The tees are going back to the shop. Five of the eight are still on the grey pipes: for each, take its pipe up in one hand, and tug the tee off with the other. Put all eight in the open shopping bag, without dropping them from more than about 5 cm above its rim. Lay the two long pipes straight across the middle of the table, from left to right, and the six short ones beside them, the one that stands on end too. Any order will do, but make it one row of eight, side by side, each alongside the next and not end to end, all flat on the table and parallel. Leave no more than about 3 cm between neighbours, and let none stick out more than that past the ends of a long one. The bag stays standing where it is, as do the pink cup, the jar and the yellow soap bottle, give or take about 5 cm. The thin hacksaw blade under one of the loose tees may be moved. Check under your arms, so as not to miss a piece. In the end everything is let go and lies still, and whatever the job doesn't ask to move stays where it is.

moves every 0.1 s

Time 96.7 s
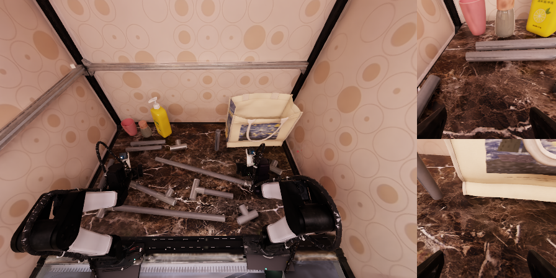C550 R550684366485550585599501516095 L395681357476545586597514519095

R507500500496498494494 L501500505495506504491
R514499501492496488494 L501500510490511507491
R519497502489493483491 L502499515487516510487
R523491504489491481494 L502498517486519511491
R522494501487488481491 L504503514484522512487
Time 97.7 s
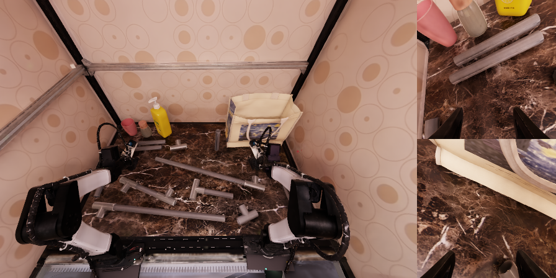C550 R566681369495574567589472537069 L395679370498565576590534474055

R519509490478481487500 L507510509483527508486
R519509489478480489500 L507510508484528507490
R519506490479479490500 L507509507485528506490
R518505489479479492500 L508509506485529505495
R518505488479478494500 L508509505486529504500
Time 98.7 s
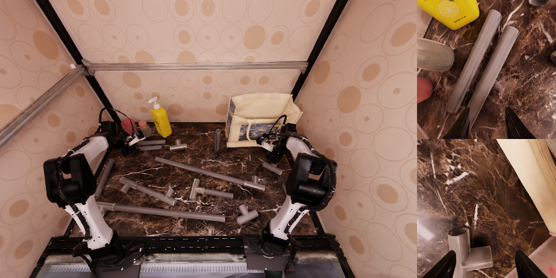C550 R586681371494595531557478579068 L396679386527583549548532418040

R492504483491492504500 L510508499488529496500
R492502488494495504500 L510507496489526495500
R494501493496497503500 L511506491490523494500
R495501495497498503500 L510506486491516494500
R496500497498499503500 L509505487491514494500
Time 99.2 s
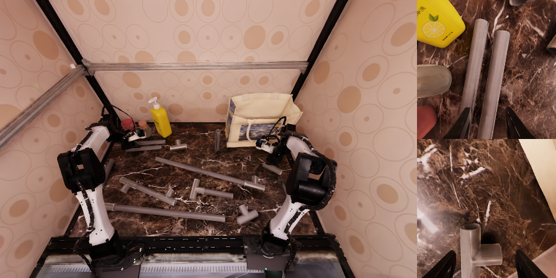C550 R584682368492596525553483583068 L397680392538585536526528408040

R497501498 L508505490492513493500
L507504495493513493500
L506505493492513492500
L507505490492512493500
L507505486492508493500
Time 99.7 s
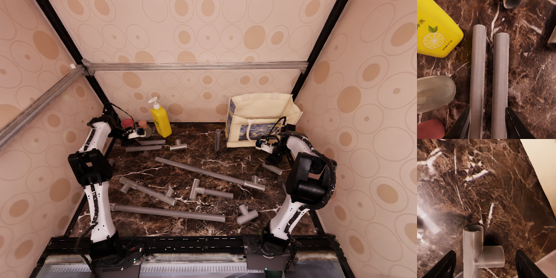C550 R583682368489596524553485583068 L398680395544585529512527404040

L507505482492505493500
L506504483492503494500
L505503487494502494500
L504503490495501495500
L504504490495501495500
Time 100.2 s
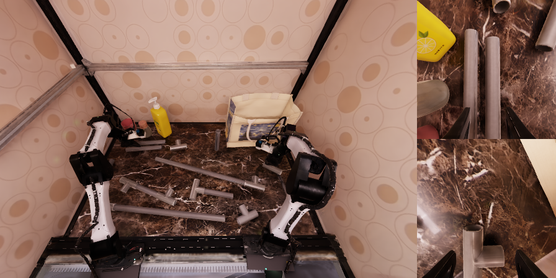C550 R584682368489596524553485583068 L399680393547585524509523403040

L503504492496500496500
L502504494497500497500
L502502497
L501502498
L501502499
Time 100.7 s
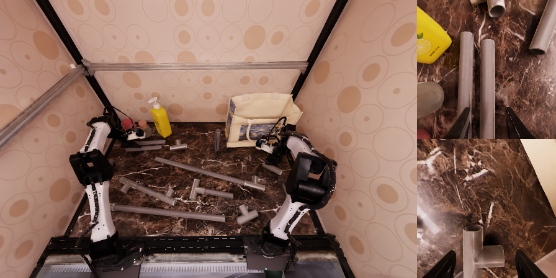C550 R584682368489596524553485583068 L399680391550584522510520403040

L500502499
L500502500
hold
hold
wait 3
R501509498497500501500 L498509502
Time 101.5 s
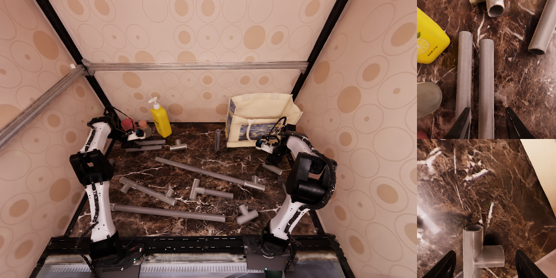C550 R584682367489596524553485583068 L399681391550584522510519402040

R501517496494499501500 L497518504
R501527495492499502500 L496529507
R501530494491499503500 L495535510
R500526495492499502500 L495533511
R500521495494499502500 L495527511503501501500
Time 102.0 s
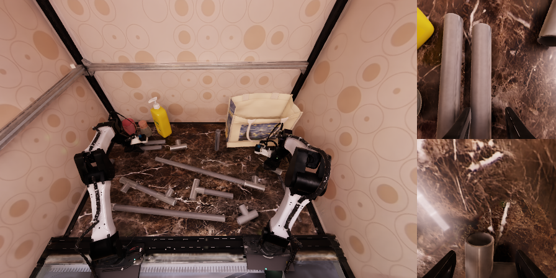C550 R584693365486598513554496584068 L399693392551584519510516402040

R499514497496499501500 L496517511504501501500
R499509498497499501500 L497513509503500501500
R499507499 L497505508503500501500
R499505499 L497502507503500502500
R500503500 L497502506503500502500
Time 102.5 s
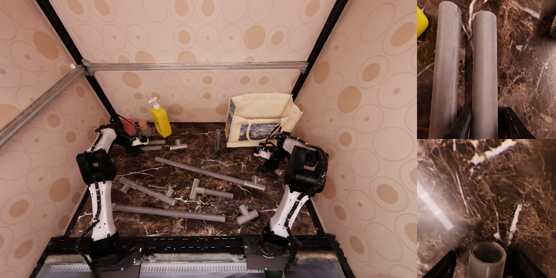C550 R583697364485598509554500584068 L399696393552583519510517402040

R500502500499499500500 L497502506503500502500
R500502500499499500460 L497502506502500502500
R500501500499499500460 L497502504
R500500500500499500460 L497502504
R500500501500499500468 L498502502
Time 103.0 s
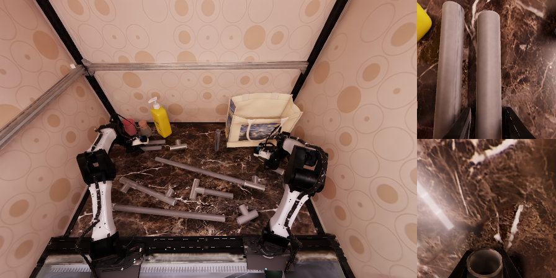C550 R583698364485598509554501584032 L399696394551583521510518402040

R500500500500499500469 L498502502
R500500500500499500469 L498502501
R500488500 L498502501
R500476500 L498502501
R501463498500503498490 L499502500
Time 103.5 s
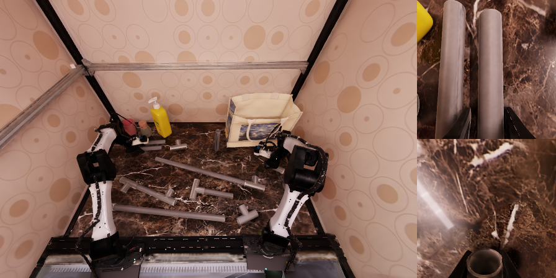C550 R584695365484598509553501585032 L398696394551583521510519402040

R501455495500505497490 L499502500
R504449488496507493490 L499502499
R507444485493508489490 L499502499
R510444481489508485490 L499502499
R510447475486508484490 L499502500
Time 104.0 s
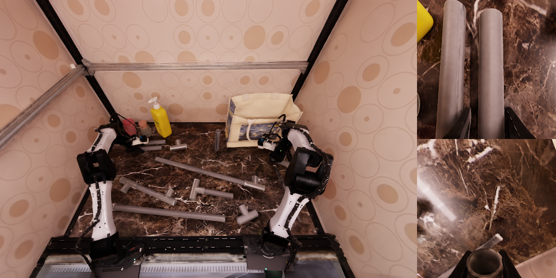C550 R587681365493600506558500581032 L398696394551584521510519402040

R509448473486506483490 L499502499
R509449474487506483490
R508450478491504483490
R507450483495503484490
R505453490500501487490
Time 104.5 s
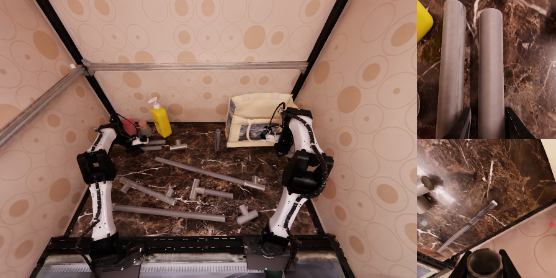C550 R590660362513599498561494579032 L398696394551584521510519402040

R504452496505500488490
R502452503511499490490
R500451508515497492490
R498448513519496493490
R497445518523495494490
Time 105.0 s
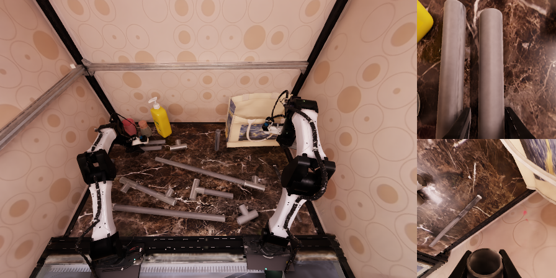C550 R591646366521597511558479579032 L398696394551584521510519402040

R495445522526493496490
R494446526528492497490
R492446531530492499490
R491446534531491500490
R490445536533491502490
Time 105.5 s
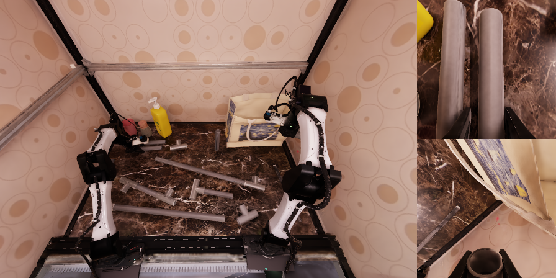C550 R589632374519591537551458575032 L398696394551584521510519402040

R489443537534490503490
R488441538534490504490
R489441537534490504490
R489441538534490505490
R487438538535490506490
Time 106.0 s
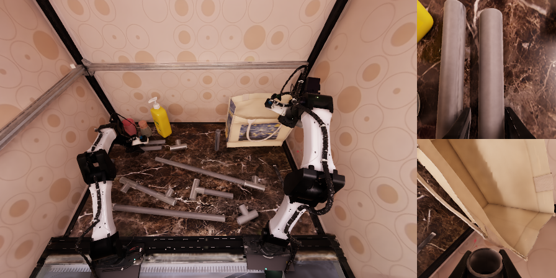C550 R586621385508578562548442566032 L398696394551584521510519402040

R485436537534491508490
R484435536534491509490
R482435536532493512490
R482435537531494514490
R480440539527496518490
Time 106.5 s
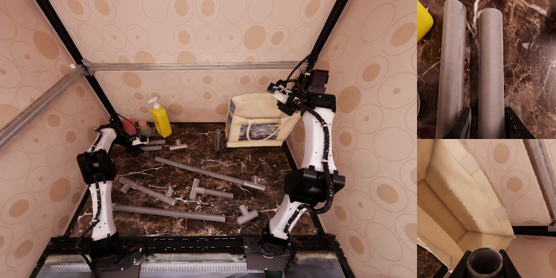C550 R581604399492553584551430549032 L398696394551584521510519402040

R477450540522498521490
R475464538516501525490
R472473535511504527490
R473483528506507528490
R477489524503510528490
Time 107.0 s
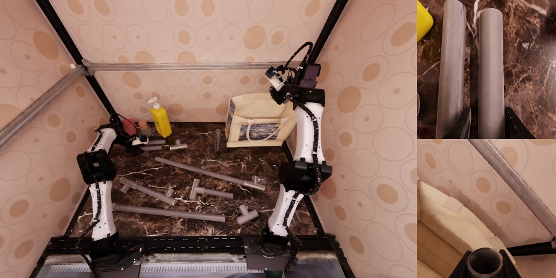C550 R573598411483542589569440541032 L398696394551584521510519402040

R482497519500513527490
R486501517498515526490
R488504515497516526490
R489507514496517525490
R490510513496518525490
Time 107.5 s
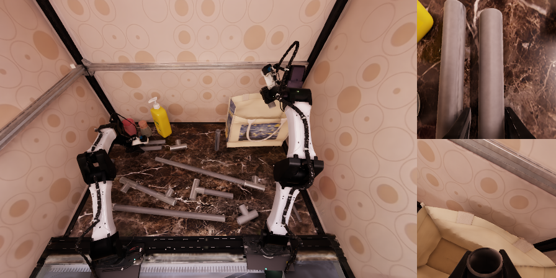C550 R566604416483546587590471533032 L398696394551584521510519402040

R489514513495519524490
R491520515496518523490
R492519517498517521490
R495516517500515518490
R498504516505512512490
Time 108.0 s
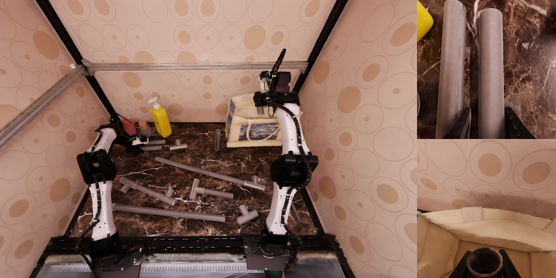C550 R562616418486554583598495519032 L398696394551584521510519402040

R500498515508508508490
R500497514509505505490
R499490511510504503490
R499482509511503502490
R499478508512503501490
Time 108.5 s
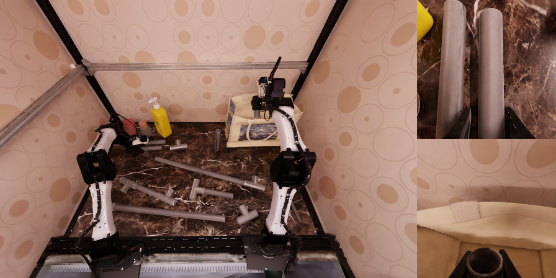C550 R562625421487555582599502514032 L398696394551584521510519402040

R499477507512503501490
R498479507511503501490
R498474505511502501490
R498470504512502500490
R498471503511502500490
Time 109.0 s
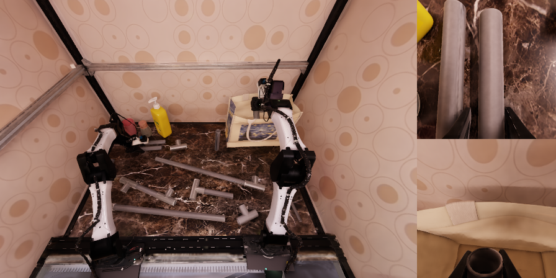C550 R562628423488554583599502513032 L398696394551584521510519402040

R498472502510502500490
R497470501510502500490
R497470501510502500490
R497471500510501500490
R499474500508501500490
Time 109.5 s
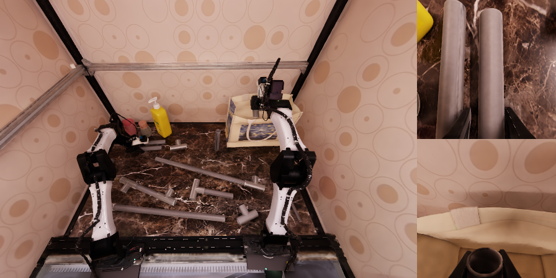C550 R561625423488551585599502512032 L398696394551584521510519402040

R501482501506501500490
R501493502
R501501502
R500504501
R500505501
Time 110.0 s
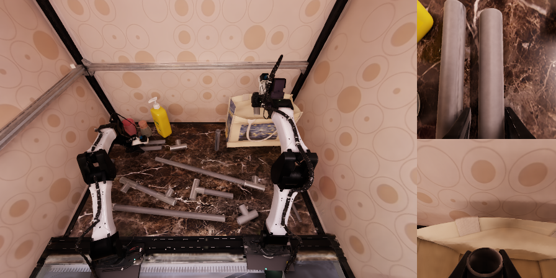C550 R561619423489546588599501511032 L398696394551584521510519402040

R500505501
R500504501
R500504501
R500504501
R500504500
R500504501
R500504501
R500504500499500500535 L501501499500500500460
R500504501499500500535 L501501499500500500460
R500500500500500500530 L500500500500500500475
L500500500500500500474
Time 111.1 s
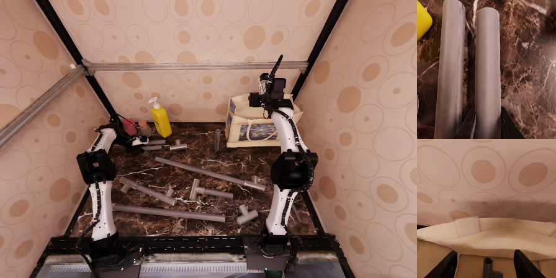C550 R561619423489546588599501511066 L398696394551584521510519402026

L501500499500500500474
hold
hold
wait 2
L500495500
L500491501501500500490
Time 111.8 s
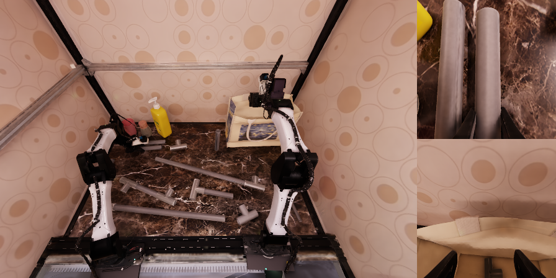C550 R561619423489546588599501511066 L398696394551584522510519402026

L500483503503500501490
L499475505505500501490
L499464506507500502490
L499453508510500502490
L501443507509500502490
L504434507509500502490
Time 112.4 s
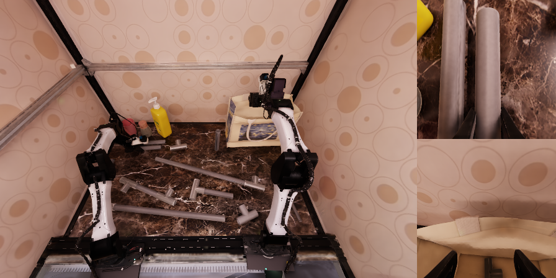C550 R561619423489546588599501511066 L397696394549585522509520402026

L518430503508501500490
L533432498506501497490
L545440491503501496490
L554442490502501495490
L555445492503500495490
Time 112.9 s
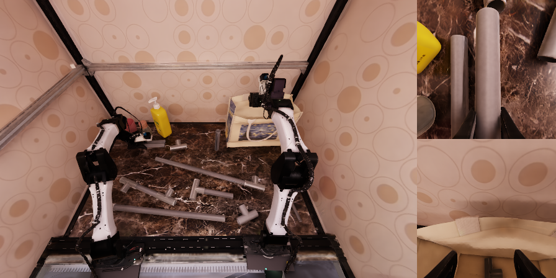C550 R561619423489546588599501511066 L407686392546587519506519402026

L552448495505499495490
L548452495505498495490
L547453496506498495490
L548453498506498494490
L549454498506498494490
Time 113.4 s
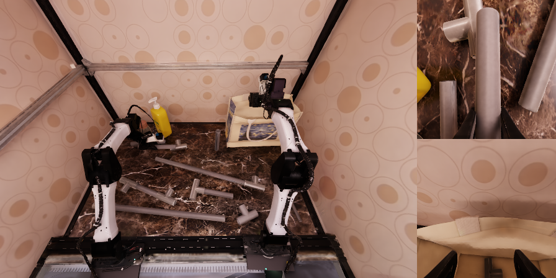C550 R561619423489546588599501511066 L425684388546587515505515401026

L550454497506498494490
L550455496506498494490
L550455495506498494490
L550455496506498493490
L550456496505498493490
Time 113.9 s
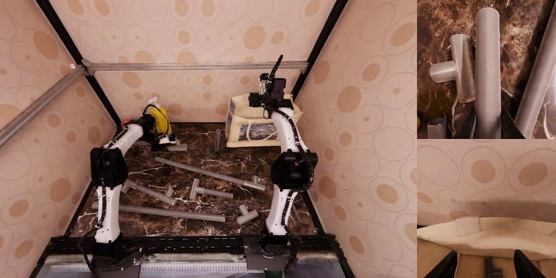C550 R561619423489546588599501511066 L440684385546588512504512401026

L550456496505498493490
L550457495505498493490
L550457494504498492490
L550457494504498492490
L551457494504498492490
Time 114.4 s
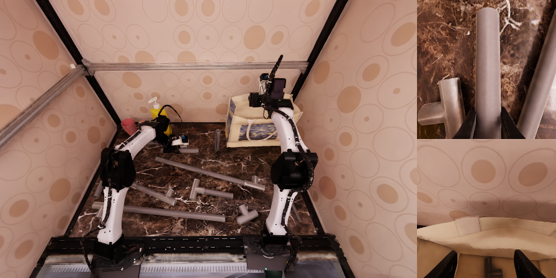C550 R561619423489546588599501511066 L459684381546588509503509400026

L551458495504498492490
L552459496504498492490
L552461497504498491490
L552467497503499492490
L551475496501499492490
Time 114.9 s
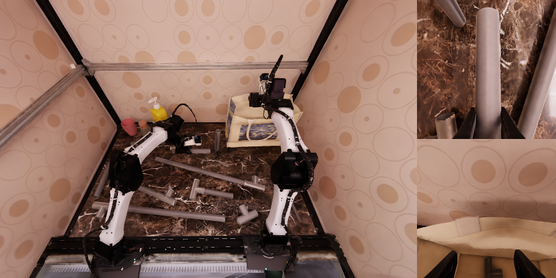C550 R561619423489546588599501511066 L477680378548587510502510401026

L551480495500499493490
L550486492498498493490
L549486491498498493490
L536482493499498493490
L532484495499499493490
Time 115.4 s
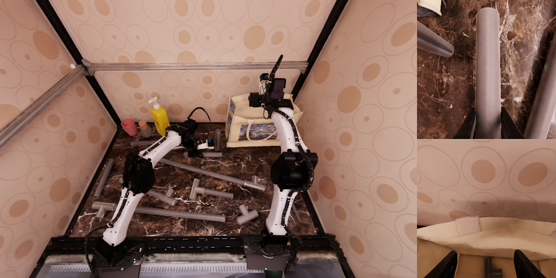C550 R561619423489546588599501511066 L492685374548588507502507400026

L529485497500499493490
L529486499501499492490
L522485499500499493490
L519485500501499492490
L517485501502500492490
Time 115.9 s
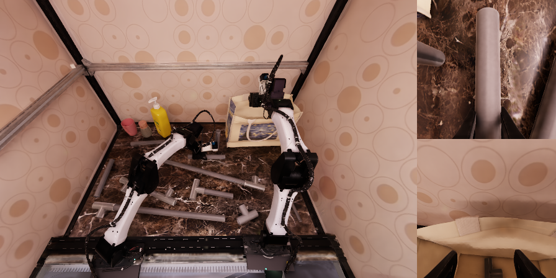C550 R561619423489546588599501511066 L497689374547588506503505400026

L516485501502500492490
L514486501502500493490
L515486500502500493490
L514487499501501493490
L514488499501501493490
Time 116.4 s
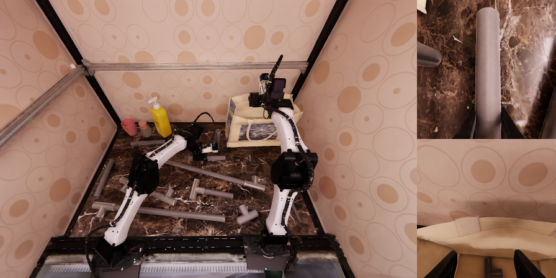C550 R561619423489546588599501511066 L497692374548588506504505400026

L514486500501501493490
L514485499501501493490
L514483499501501493490
L514481499501501493490
L514480499501501493490
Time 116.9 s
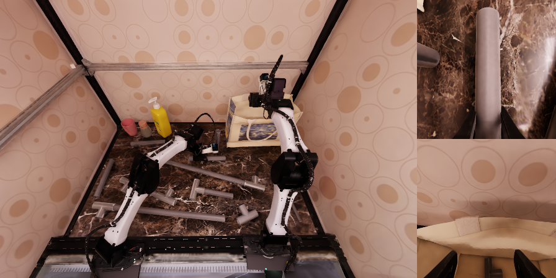C550 R561619423489546588599501511066 L497694374548588506503505400026

L513480499501501493490
L513480498501501493490
L512480498501501493490
L510481499501501494490
L507483500501500495490
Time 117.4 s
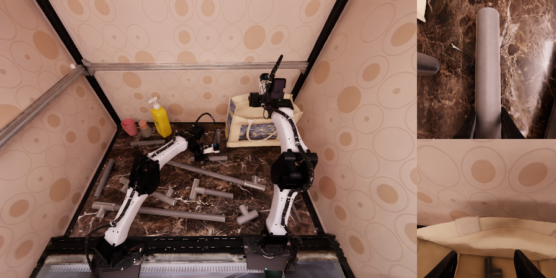C550 R561619423489546588599501511066 L500693374551586506503505400026

L503485501501500497490
L502485502
L501486502
L500487502
L500488502
